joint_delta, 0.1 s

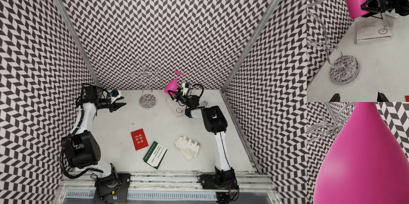R joints 13 141 86 79 -41 43, 555 -56 199, 52 80 30, 82 -37 -44, 79. L joints 15 92 80 -45 64 71, 392 259 268, 47 -80 -38, -88 -40 -26, 42. Camera -99 52 871, 63 3 -78, 2 -100 -2

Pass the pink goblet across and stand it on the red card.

R569468412578722647489 L500500500500500500501
